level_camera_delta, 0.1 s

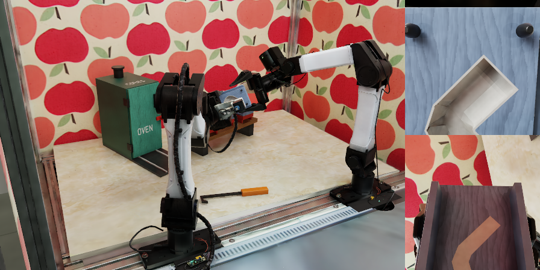R 116 376 1183, -88 31 -36, 37 93 -9, 92. L 73 397 1184, 50 -10 86, 40 91 -13, 78. Camera 632, 0 40 92, 100 0 0

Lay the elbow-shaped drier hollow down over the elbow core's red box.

R493504497498501499501 L500500500500500500490
